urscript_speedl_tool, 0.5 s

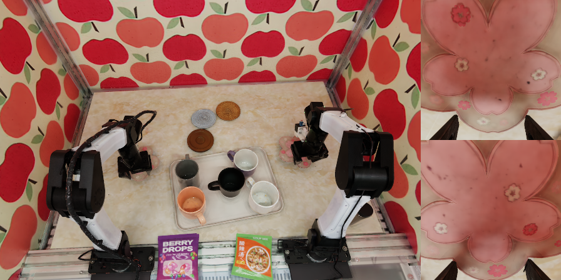R 332 844 452, 0 100 -7, 99 1 15, 66. L -272 849 404, 0 100 -8, 97 2 26, 65. Camera 890, -1 84 54, 100 2 0

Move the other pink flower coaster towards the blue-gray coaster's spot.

speedl(in_tool([-0.035, 0.032, 0.038, 0.01, -0.01, 0.07]), a=5) # right
rq_move(84) # right
speedl(in_tool([-0.031, -0.022, 0.040, -0.01, -0.02, 0.08]), a=5) # left
rq_move(89) # left
